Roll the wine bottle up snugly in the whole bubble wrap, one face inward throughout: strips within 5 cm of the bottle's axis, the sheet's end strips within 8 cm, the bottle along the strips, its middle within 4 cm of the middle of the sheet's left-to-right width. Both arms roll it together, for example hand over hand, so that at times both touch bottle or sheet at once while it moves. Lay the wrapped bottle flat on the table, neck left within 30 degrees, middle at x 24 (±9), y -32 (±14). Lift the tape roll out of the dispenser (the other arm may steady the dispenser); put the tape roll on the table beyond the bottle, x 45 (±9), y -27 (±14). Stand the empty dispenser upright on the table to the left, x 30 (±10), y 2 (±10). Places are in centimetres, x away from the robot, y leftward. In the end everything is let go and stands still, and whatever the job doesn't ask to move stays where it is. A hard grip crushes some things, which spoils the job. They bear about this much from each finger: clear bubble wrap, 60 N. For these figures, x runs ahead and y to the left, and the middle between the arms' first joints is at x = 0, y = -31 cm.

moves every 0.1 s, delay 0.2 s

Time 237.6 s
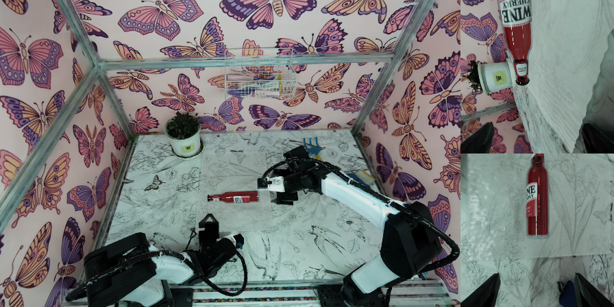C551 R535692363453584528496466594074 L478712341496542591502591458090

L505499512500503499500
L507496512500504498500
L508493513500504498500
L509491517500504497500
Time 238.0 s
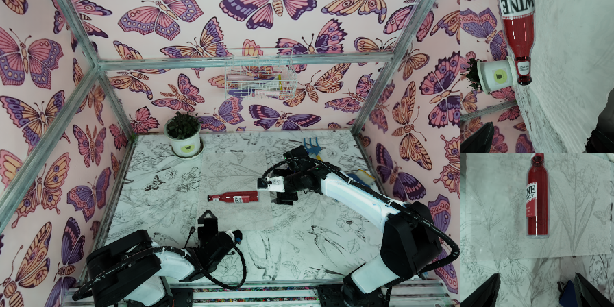C551 R535692363453584528496466594074 L477712344494542591501591458090

L509489520501503497500
L509490528497503496500
L511490535493503495500
L513489535487503494500
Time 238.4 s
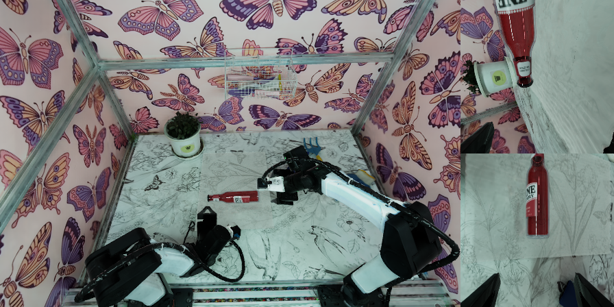C551 R535692363453584528496466594074 L475712348493545589498589455090

L516488531483504494500
L517487526481504493500
L516484525481503493500
L516483524481502492500
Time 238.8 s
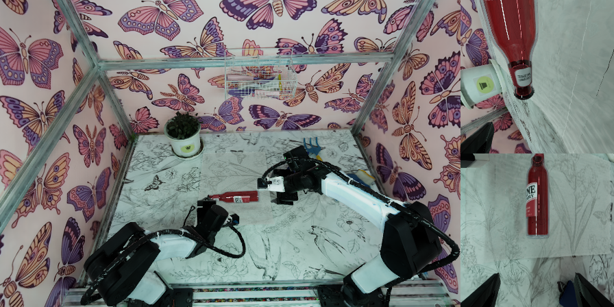C551 R535692363453584528496466594074 L475713357492561579498579439090

L515483523482502492500
L515483523482501492500
L514484522482501493500
L514483523483501493500
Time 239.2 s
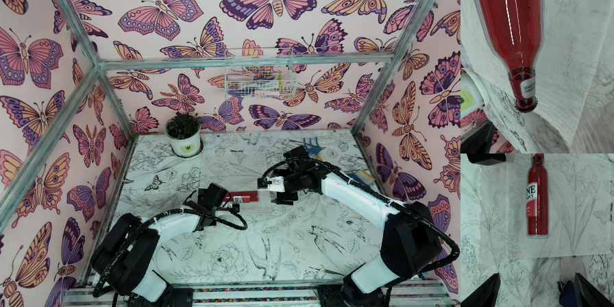C551 R535692363453584528496466594074 L475713362493580559500559419090

L514483522483501493500
L513484522483501494500
L513485521483501494500
L513487519483501494500
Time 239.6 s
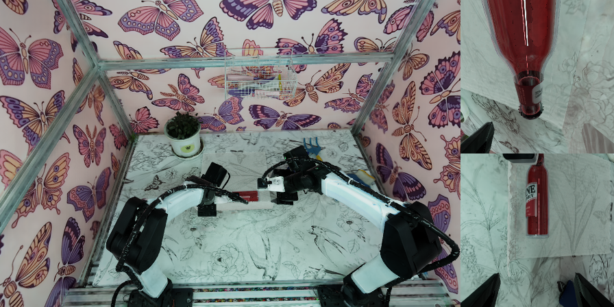C551 R535692363453584528496466594074 L475712366493593536502536407090

L512489517483501494500
L511491516483501495500
L510492515482501495500
L509493514482501495500
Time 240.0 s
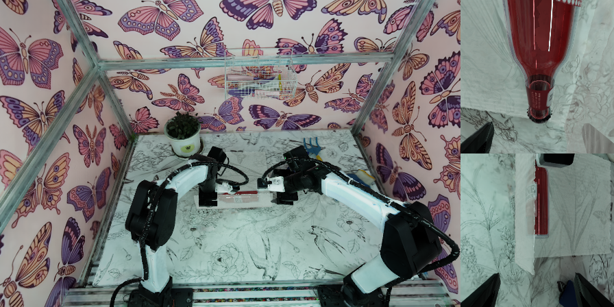C551 R535692363453584528497466594074 L476711369495599511505512401090

L509494512481501495500
L508489518488502496500
L508485523494502496500
L507485519500502497500
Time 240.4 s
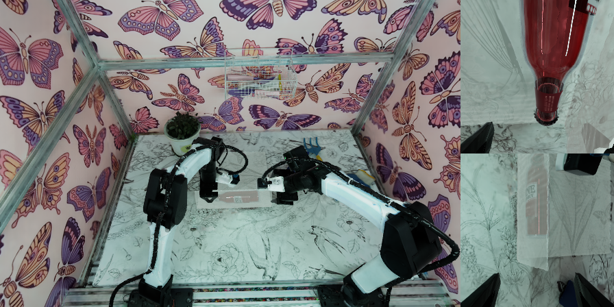C551 R535692363453584528497466594074 L477711373497599487506488401090

L506487522506502497500
L506492523509502498500
L507495530512501497500
L507497530513501497500
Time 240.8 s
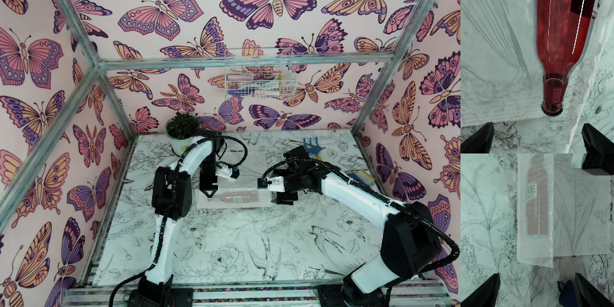C551 R535692363453584528497466594074 L477708375498598480505480402090

L506498530514501498500
L507498532515501498500
L507499534516501498500
L507500535517501498500
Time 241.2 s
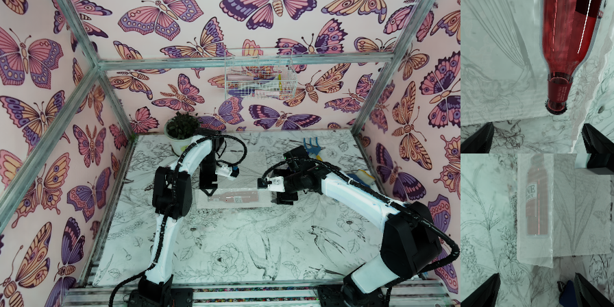C551 R535692363453584528497466594074 L477708377498598482505482402090

L507500535517501498500
L506500534517501498500
L506498531515501498500
L506496529514501498500
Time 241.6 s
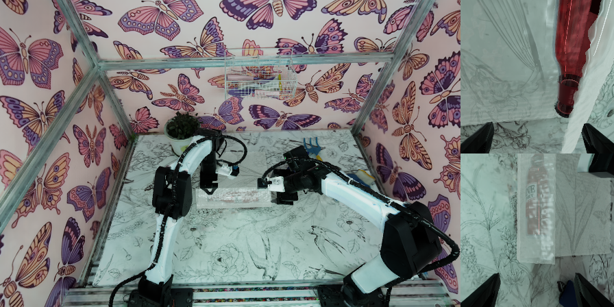C551 R535692363453584528497466594074 L477710380498599486505486401090

L507494528514501498500
L507493528514501498500
L507494528514501498500
L507494527514501498500
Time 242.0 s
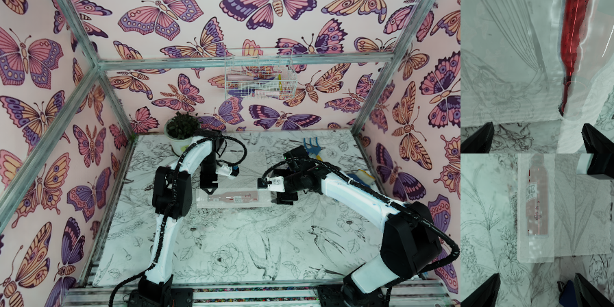C551 R535692363453584528497466594074 L477710380498599487504487401090

L507493527513500498500
L507493524512500498500
L507494523512500498500
L506496517509500498500
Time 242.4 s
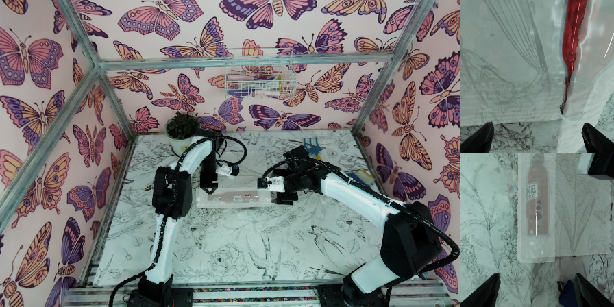C551 R535692363453584528497466594074 L477710382497599489504489401090

L505496510505500498500
L504497503
L502497497
L501497495
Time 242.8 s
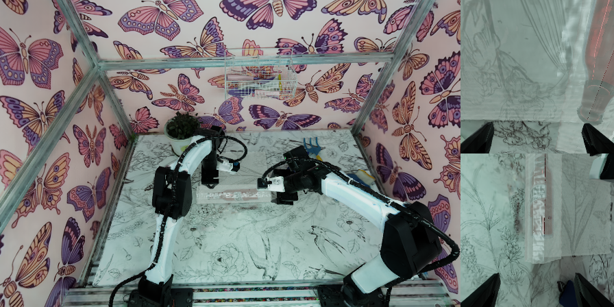C551 R535692363453584528497466594074 L478710388498600500504500400090

L500497496
L500497496
L500497496
L500498496
L500499496
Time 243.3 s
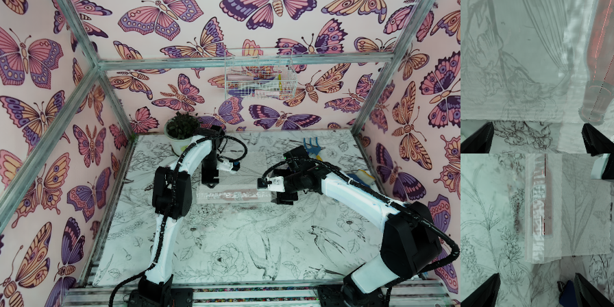C551 R535692363453584528497466594074 L478710389499600500504500400090

L500499498
hold
hold
hold
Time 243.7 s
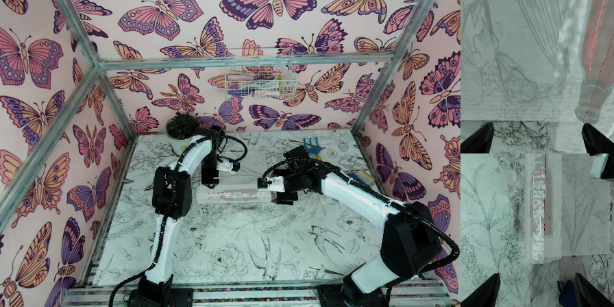C551 R535692363453584528497466594074 L478710388499600498504499400090

hold
R496506501495500500500
R493513501489500500500
R488524508483500500500
R485535511478500500500
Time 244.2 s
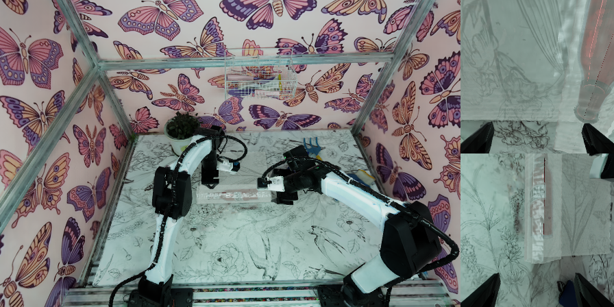C551 R534692364453584527496467594074 L478709388499600498504498400090

R483537517482502501500
R482533520488502502500
R486521513494502503500
R487517507496501503500
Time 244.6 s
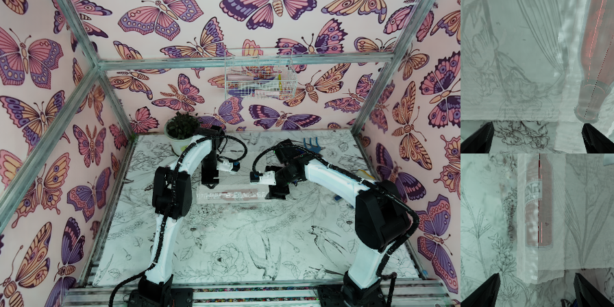C551 R530701371455588515496482598074 L478709388499600498504498400090

R487518502497501503500
R486521501497501503500
R486524501497501502500
R485524498497500502500
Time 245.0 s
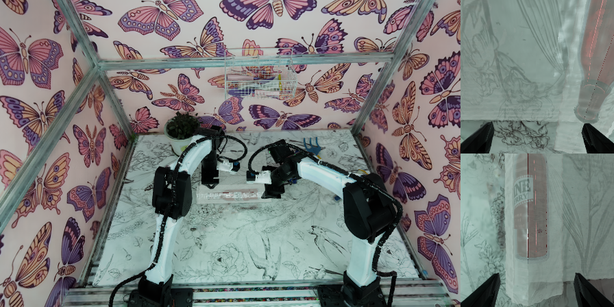C551 R528707374455589513498484599074 L478709388499600498504498400090

R484525497497500502500
R485525497497500502500
R486527496497500501500
R489526494496500501500
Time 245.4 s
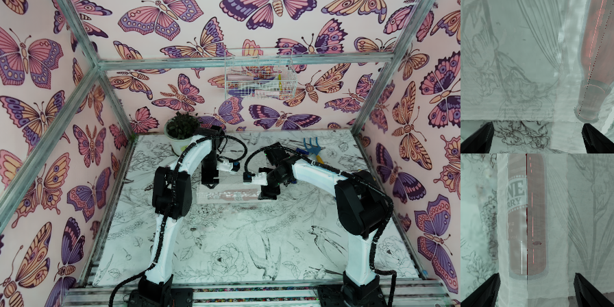C551 R524711376455588513498484599074 L478709388499600498504498400090

R491525493496500500500
R495521493496500500500 L503497503502501494495
R497517493497500500500 L507494505504503489495
R498514492497500500500 L504490503505503485500
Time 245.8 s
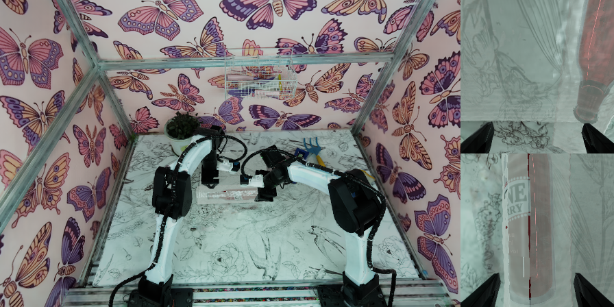C551 R522716376454588512498485599074 L478709388499600499504499400090

R498513492497500500500 L498488500504503484500
R498512491496500500495 L494489499504502483500
R498512491496500500495 L494490499504503482500
R499511492497500500492 L495493501508503484500
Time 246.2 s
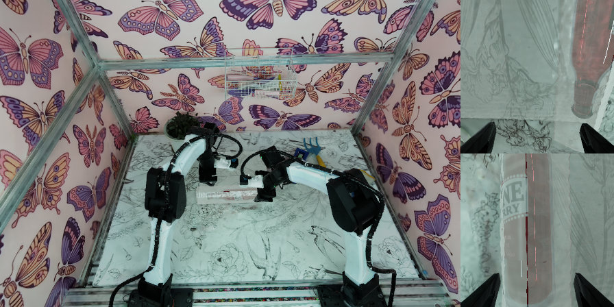C551 R522716376454588512498485599074 L478704388512599504503503400086

R499508494497500500492 L495495504512503486500
R500504495496500500492 L497497500515503488500
R500501495495499500492 L498498499517503490500
R501500495494499499492 L500500495518503491500
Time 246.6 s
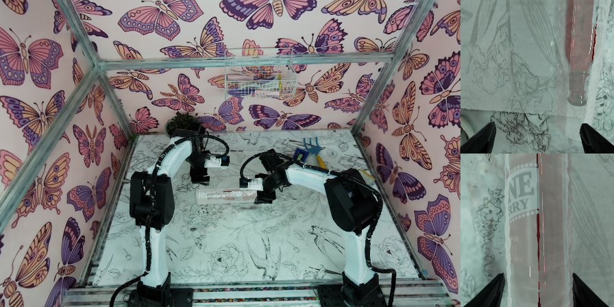C551 R522720374455589510498487599064 L474700386525596510503510401086

R501498496492499499492 L500501494519503491500
R501497497491500499492 L500502493519503491500
R501496497490500500492 L499502494519503492500
R502497496490500499492 L500502496520503492500
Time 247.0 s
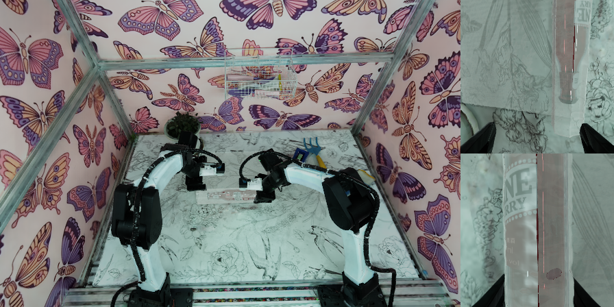C551 R521720374456589507498491600054 L473699379533592524502524403086

R503498496490500499495 L501503497520503493500
R503498496490499499495 L502506502522501494500
R503497497490500499506 L503508508524500495500
R503497497490499499500 L505519504517500497500
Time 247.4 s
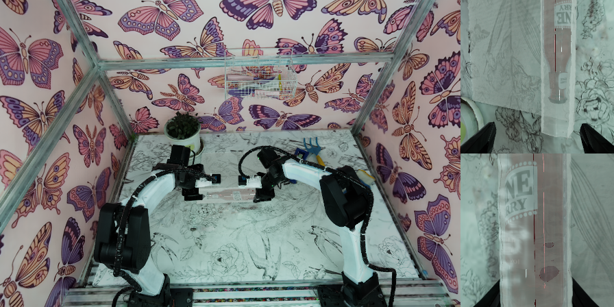C551 R521720374456590500498499600053 L472699374538584537502539408086

R503497496491499499500 L507524501510500498500
R504497496493499499500 L506521501505500499500
R504497496493499499500 L507518506503500499500
R504496497492499499500 L507518510
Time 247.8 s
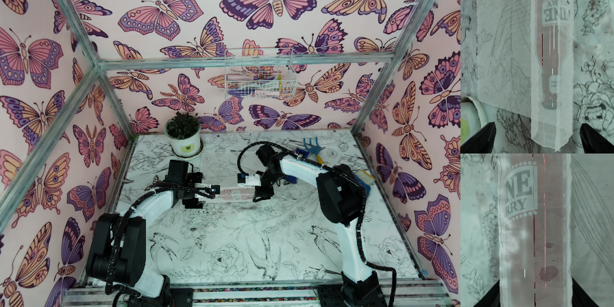C551 R520720374456590494498506600053 L472705371541578547503551414086

R504496497490499499500 L508522511
R504496497490499499500 L508527510
R505496497493499499500 L505524507
R505495497493499499500 L504521506
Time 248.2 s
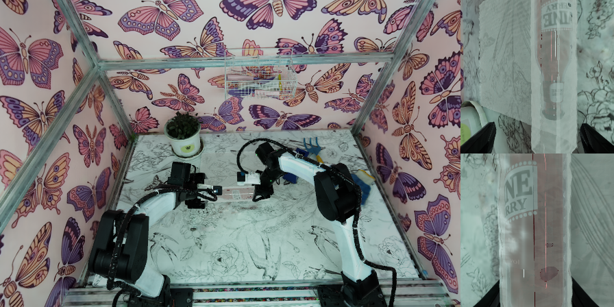C551 R520720374457589488498513599053 L474707373542576549502553415086

R505495497493499499500 L504520506
R505495497493499499500 L504521505
R505495498494499499500 L503523504497498501500
R504495500495499499500 L503523503497498501500
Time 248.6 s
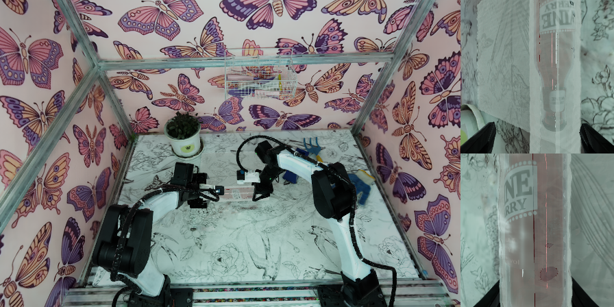C551 R520720374457589483498518598053 L476709375542576550503554416086

R504495500496499499500 L502520503
R503495502 L503518504
R503495504499499501500 L502517504
R503496504 L502516504
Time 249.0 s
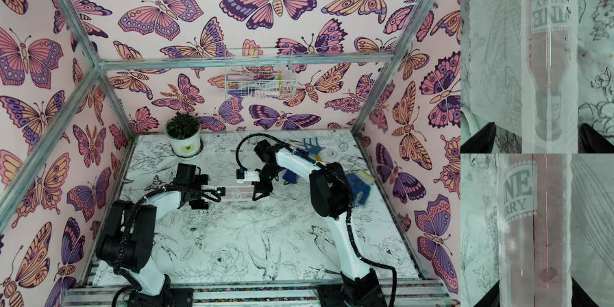C551 R520720375458589479498522598053 L476712375542577548503552415086

R503496504 L501516503
R503496504 L501515502
R503496503 L501514502
R503496504 L500515502
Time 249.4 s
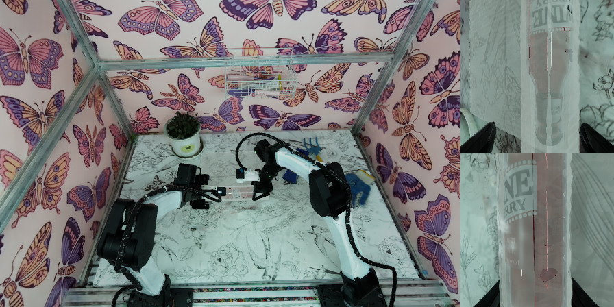C551 R520720375458588479498523597053 L477713375542577548503552415086

R503496504 L500515502
R503496503 L500513501
R502496500 L499512499
R500496497 L497512496497500502500
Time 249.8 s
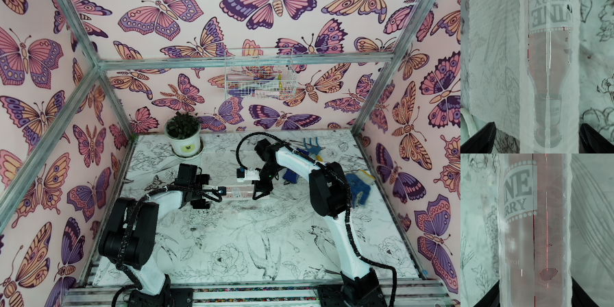C551 R521720376458588479498522597053 L477713377542576549504553415086

R499496496 L496511494496500502500
R499496495 L496511493496500502500
R499496496 L496511493496500502500
R500496496 L496511493496500503500
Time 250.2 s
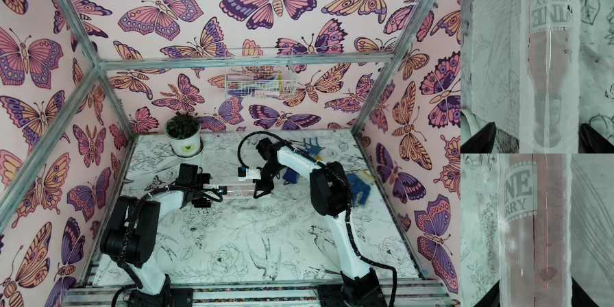C551 R521720377458588480499521598053 L478713378543575551504554416086

R500496496 L496511493496500503500
R500496495 L496511493496500502500
R500497496 L496511492495500502500
R499497496 L496511493496500502495
R499497496 L496511494496500502495
R499497495497500500500 L496513492495500503492
R499497494497500500500 L496515490494500503492
R499497491494500500500 L495516485490499503492
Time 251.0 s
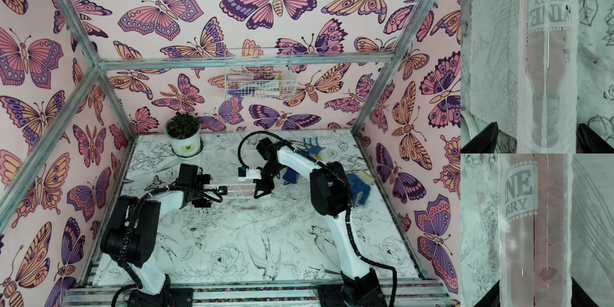C551 R522720377458589480499522598053 L479714377543575550504554416080

R498497487491500501500 L494518480487499503492
R497498481489500501500 L493517473484499504492
R496498475487500502500 L493516465481499504492
R495499466485500503500 L493514456479499504492
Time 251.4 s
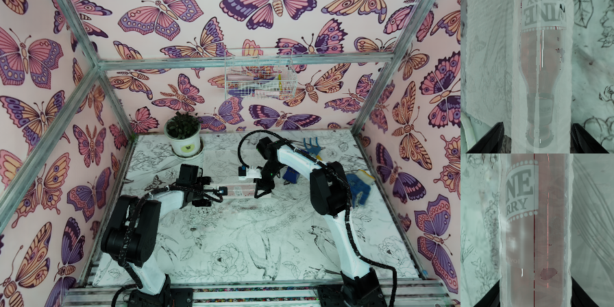C551 R522719377459589478499524597053 L479714376544576548504552415068

R494499458483500504500 L493513447477499504492
R493499450481500503500 L493512440476499504492
R494495447483500502500 L493512436476499503492
R494496445483500501500 L493512434475499503492
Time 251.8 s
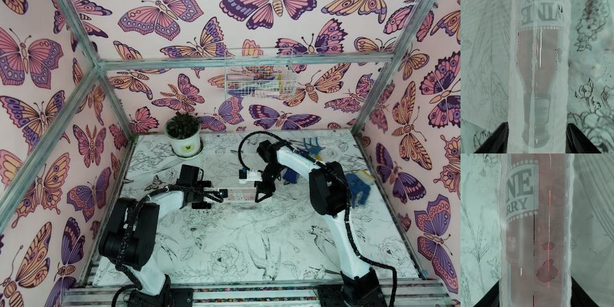C551 R523719370458585469499534594053 L479715370543580541504544410060

R495496445483500501500 L493512433475499503492
R495496448483500501500 L493512435474499503495
R496497449482500501500 L494512436474499502506
R497497453482500501500 L494512442475500502500
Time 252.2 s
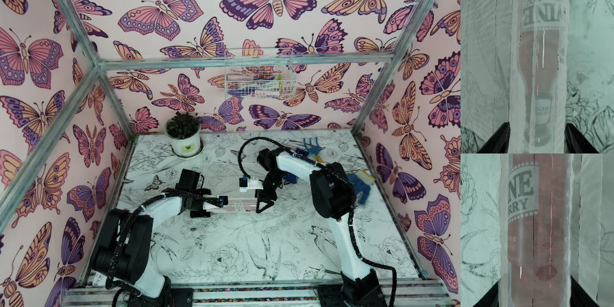C551 R523719357458580457499547588054 L479714358543585531504533406057

R497498457482499500500 L495512446475500502500
R498497465485499500515 L495512454477500502500
R499497470487499499515 L495512460478500503500
R501495481494499499521 L494512464478500503506
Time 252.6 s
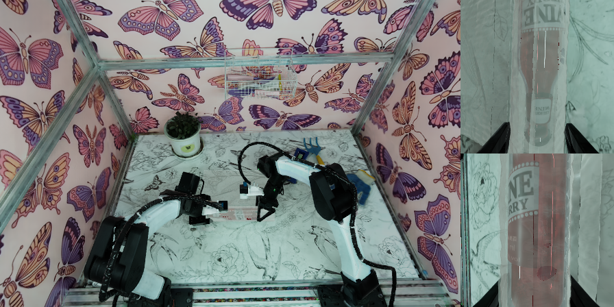C551 R523718348458575448499557582056 L479714350544587522504522403056

R506496497503499499512 L495508469479500502500
R508492508513500500507 L494508471478500502500
R510489517521500500500 L494508471477500502500
R509484523529500500500 L494508471477500502500
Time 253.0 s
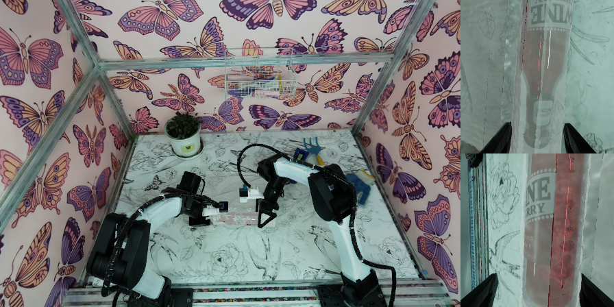C551 R523715343459570442499564577079 L480714348543589514503515401054

R507481526533501501500 L493508471477499502500
R506488522533503500500 L492508472478499502500
R506498521533504498500 L492508471477499502500
R503507521533504497500 L492508471477499503500
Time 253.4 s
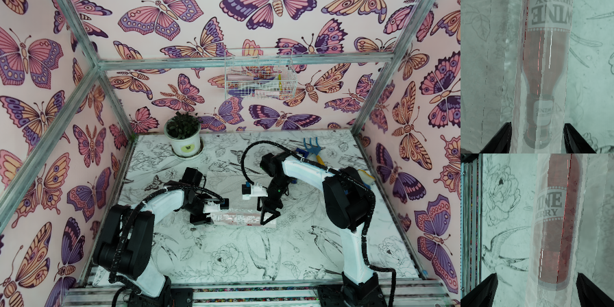C551 R524707345456579456496546588079 L480714348544590506502506400054

R500510522534504497500 L492508471477500503500
R499508524536505497500 L492508471477500503500
R499505525537506498500 L492508470477500503500
R498502527537507499500 L492507470477500504500
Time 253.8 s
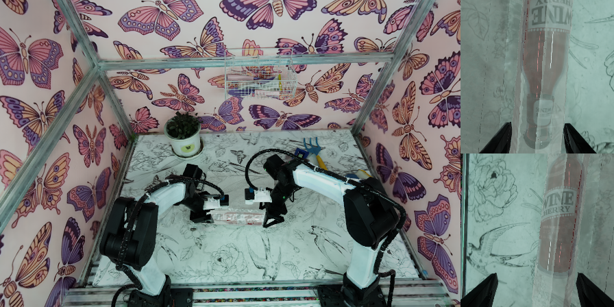C551 R526706342456586475494526597079 L481714349545589498502497400054

R498501528537508500500 L491507470477500504500
R497500530538509501500 L491507470477500504500
R496499530538509502500 L490507470477500504500
R494497532539509503500 L491506470477501504500
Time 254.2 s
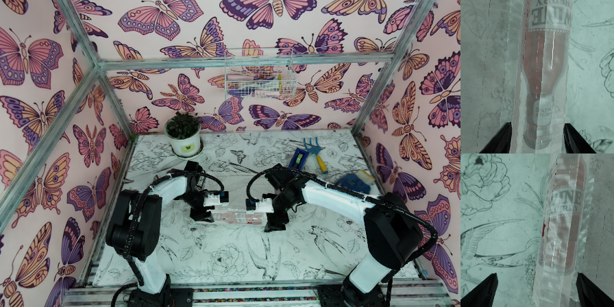C551 R527706340457590496493501600079 L481714349546589490503488401054

R492494534539510504500 L490506470478501504500
R490495535538510505500 L490506470478501505500
R488494535537510507500 L490505471478502505500
R488495536535510507500 L490505471477502505500
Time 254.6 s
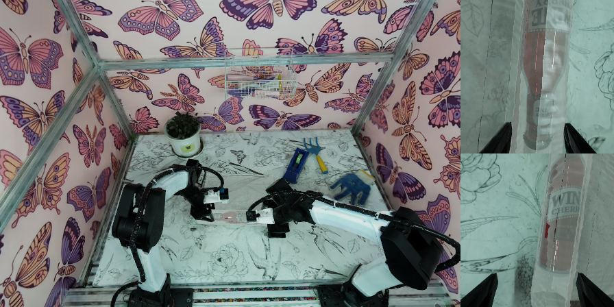C551 R527709339458589518491476597079 L481714349547587483503479402054

R487494535533509508500 L490505471477502505500
R488494534529509508500 L490505472479502505500
R490496530525508507500 L490505472480502505500
R492496528520508506500 L489505472482502505500
